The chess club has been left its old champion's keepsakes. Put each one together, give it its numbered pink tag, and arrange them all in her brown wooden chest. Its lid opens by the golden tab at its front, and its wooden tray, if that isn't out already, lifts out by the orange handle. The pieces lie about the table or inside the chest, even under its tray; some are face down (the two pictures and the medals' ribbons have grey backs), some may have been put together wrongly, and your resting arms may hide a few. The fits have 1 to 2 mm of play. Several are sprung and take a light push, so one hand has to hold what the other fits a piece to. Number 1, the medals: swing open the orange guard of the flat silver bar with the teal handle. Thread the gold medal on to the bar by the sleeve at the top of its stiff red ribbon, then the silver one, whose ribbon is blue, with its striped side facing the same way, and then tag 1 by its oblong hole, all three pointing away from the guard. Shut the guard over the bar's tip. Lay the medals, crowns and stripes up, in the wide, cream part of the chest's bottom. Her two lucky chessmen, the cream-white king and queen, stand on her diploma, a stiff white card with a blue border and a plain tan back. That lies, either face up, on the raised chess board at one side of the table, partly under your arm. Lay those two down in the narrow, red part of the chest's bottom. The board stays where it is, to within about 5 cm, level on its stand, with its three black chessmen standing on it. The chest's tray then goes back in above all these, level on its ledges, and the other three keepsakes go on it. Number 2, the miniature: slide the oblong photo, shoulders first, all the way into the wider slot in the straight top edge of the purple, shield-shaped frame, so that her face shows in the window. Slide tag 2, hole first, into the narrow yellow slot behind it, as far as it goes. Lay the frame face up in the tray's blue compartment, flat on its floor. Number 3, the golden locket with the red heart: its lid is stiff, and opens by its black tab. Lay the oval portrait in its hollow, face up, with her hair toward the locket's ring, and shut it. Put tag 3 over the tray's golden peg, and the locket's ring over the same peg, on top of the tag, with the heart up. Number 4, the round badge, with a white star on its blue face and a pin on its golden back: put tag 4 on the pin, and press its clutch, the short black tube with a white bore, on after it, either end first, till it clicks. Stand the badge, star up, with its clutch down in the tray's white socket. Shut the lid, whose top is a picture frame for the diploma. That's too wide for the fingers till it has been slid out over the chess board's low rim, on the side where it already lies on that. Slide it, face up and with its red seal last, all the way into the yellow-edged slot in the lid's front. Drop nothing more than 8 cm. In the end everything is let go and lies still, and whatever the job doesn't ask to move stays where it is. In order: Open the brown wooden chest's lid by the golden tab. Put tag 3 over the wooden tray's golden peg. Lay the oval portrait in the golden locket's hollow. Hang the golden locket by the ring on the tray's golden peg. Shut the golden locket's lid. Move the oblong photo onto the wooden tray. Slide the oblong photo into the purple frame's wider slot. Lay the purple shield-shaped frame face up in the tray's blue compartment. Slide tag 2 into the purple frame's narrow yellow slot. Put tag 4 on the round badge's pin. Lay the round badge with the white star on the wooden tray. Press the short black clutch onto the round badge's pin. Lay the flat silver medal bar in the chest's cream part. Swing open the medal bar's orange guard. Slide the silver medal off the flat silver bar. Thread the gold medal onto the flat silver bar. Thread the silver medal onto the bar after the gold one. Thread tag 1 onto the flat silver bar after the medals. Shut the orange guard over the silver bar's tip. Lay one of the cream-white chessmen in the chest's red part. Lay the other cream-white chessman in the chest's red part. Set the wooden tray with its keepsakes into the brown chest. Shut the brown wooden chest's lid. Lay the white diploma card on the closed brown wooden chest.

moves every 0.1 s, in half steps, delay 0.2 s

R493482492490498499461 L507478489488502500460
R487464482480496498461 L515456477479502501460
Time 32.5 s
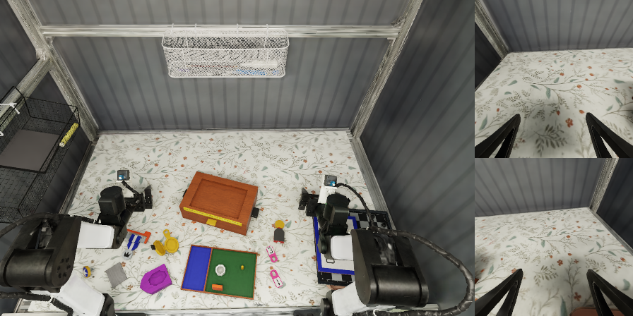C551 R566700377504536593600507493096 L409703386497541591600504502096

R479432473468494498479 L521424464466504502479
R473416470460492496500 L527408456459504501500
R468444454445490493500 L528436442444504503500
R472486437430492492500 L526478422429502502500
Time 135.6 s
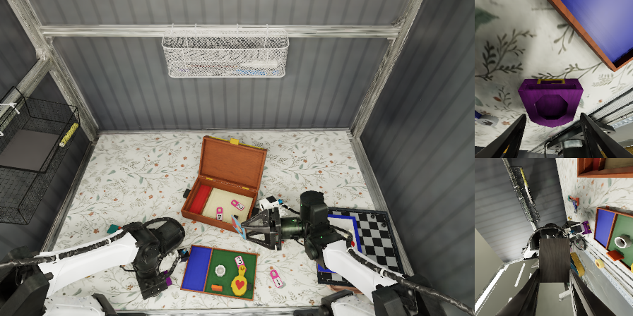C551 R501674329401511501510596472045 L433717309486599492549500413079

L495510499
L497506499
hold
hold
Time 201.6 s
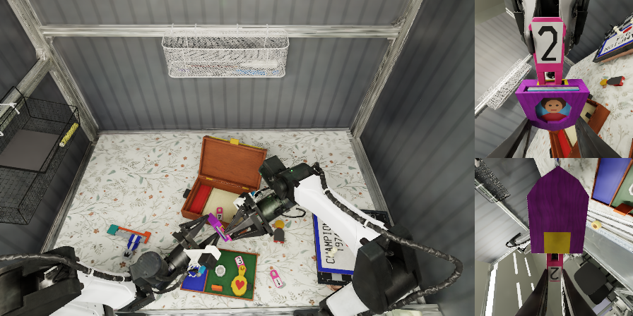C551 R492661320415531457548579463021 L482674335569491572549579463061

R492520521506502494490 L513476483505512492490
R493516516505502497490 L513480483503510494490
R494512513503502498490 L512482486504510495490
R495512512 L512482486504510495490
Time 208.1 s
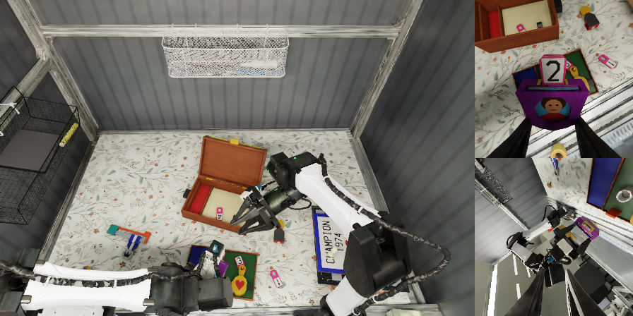C551 R496660324415532458549579463033 L479697307519588543590503455061

L426556500450480537490
L426554500449480535490
L426552500446482534490
L426548497449486535490
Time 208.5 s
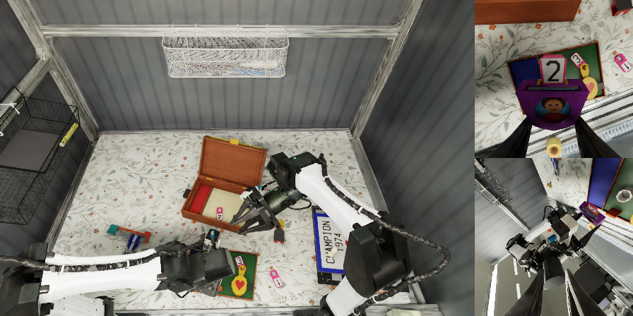C551 R496660324415532458549579463033 L477702310513596524595495468061

L428544489450490534490
L431540482455494534490
L434532474466498532490
L432528475467500531490
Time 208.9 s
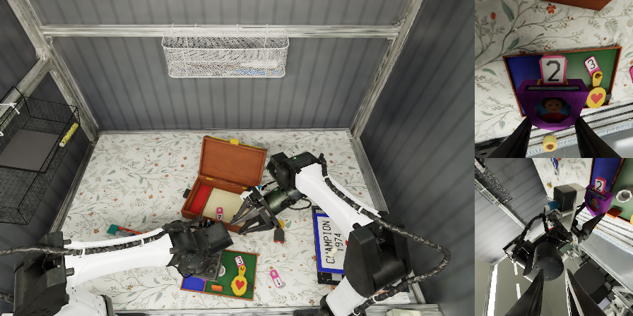C551 R496660324415532458549579463033 L475706315511599506597491480061

L430528476467498531490
L429530482466496532490
L428532480464496533490
L431528474466498532490
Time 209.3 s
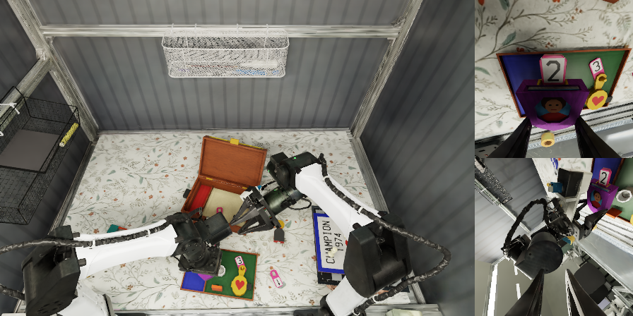C551 R496660324415532458549579463033 L475708316511599498598489485061

L432522468472502531490
L435516464476504530490
L434514463479506531490
L433514465481504530490
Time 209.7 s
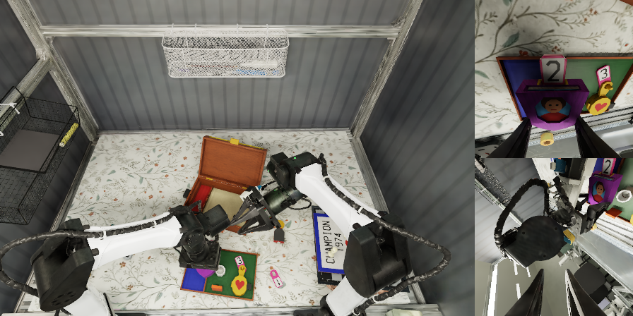C551 R496660324415532458549579463033 L475710317511599492599488487061

L433516465482504532490
L437514468482504529490
L442510469483502526490
L451506473487502522490
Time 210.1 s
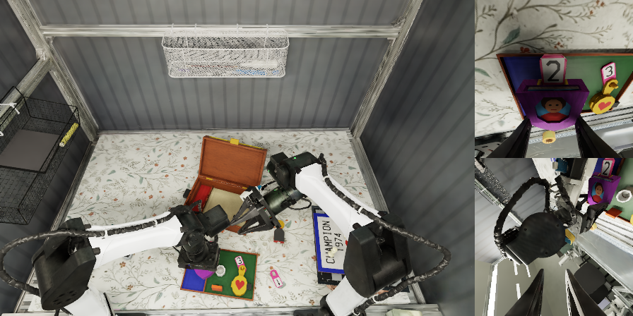C551 R496660324415532458549579463033 L472711316507599489599492486061

L461502477490500518490
L470502481492500514490
L477502485494500510490
L485502490497500506490
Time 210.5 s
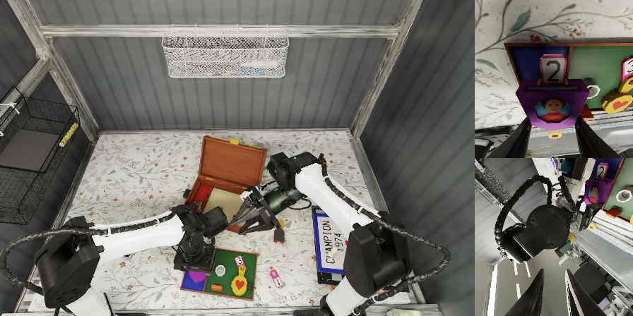C551 R496660324415532458549579463033 L468711314500599485599497486061

L490502494
L496502498
hold
hold
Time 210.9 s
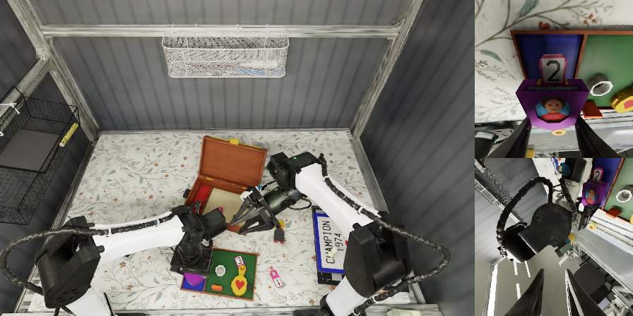C551 R496660324415532458549579463033 L466711313497598482599500486061

hold
hold
hold
hold
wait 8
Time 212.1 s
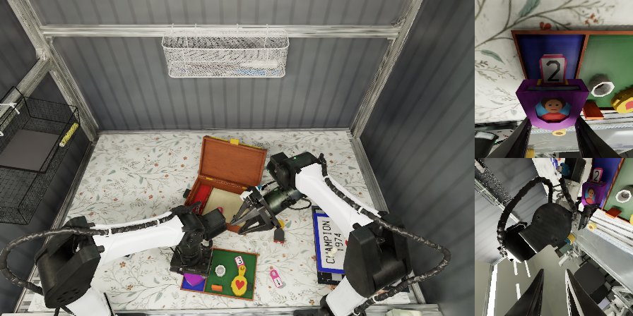C551 R496660324415533458549579463033 L466712313498599483599500486061

L499508505
L498516508502502499490
L497516506
L500518507
L501518506
L501522506
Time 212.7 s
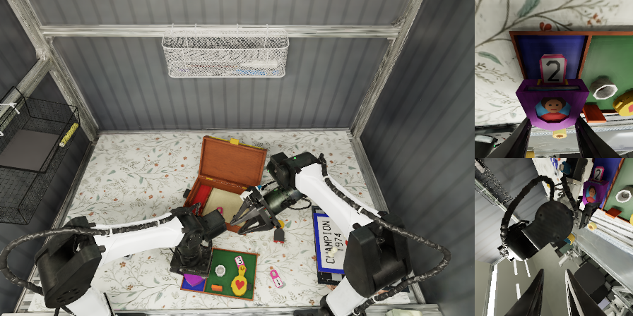C551 R496660324415533458549579463033 L466713313498599484599500486061

L499520503
L498522504
L500522504
L500520504
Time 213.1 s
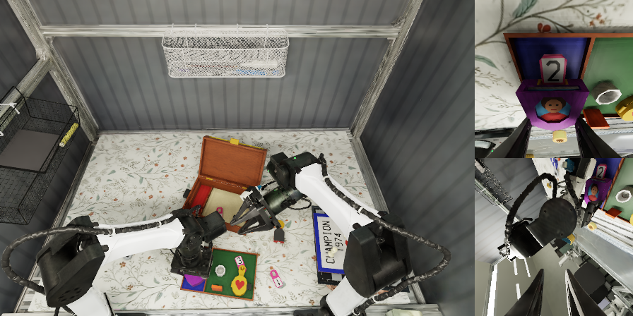C551 R496660324415533458549579463033 L466715313498599484599499485061

L500514504
L500508504
L499506503
L499506503
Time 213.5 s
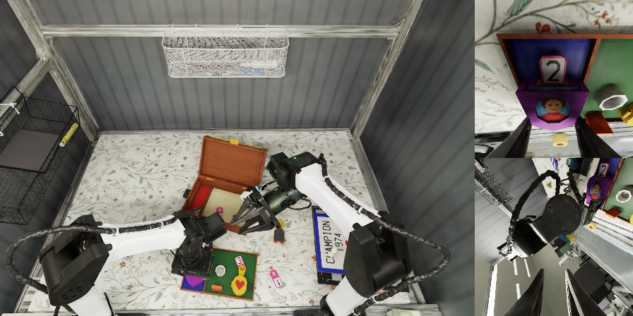C551 R496660324415533458549579463033 L466717313498599484599499485061

L499506503
L499506503
L498504501
hold
hold
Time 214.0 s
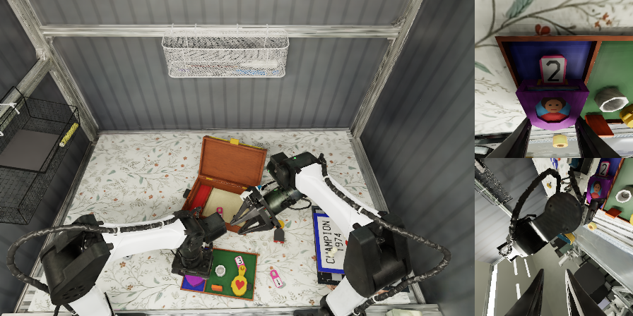C551 R496660324415533458549579463033 L466717314498599484599499485061

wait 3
R500500500500500500507 L498502501501500502514
R500500500500500500507 L498502501501500502508
L498502501501500502507
hold
L502496499
